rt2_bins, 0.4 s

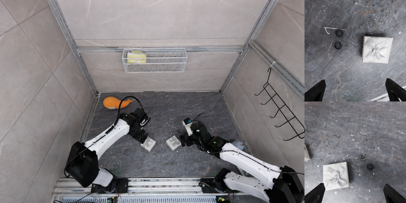R 256 -138 137, 62 29 -73, 43 -90 0, 94. L 248 158 134, 16 -7 -98, -53 -85 -3, 94. Camera -122 67 901, 64 0 -76, 0 -100 0

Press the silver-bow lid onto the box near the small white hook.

0 128 128 128 128 128 128 1 128 128 128 128 128 129 1
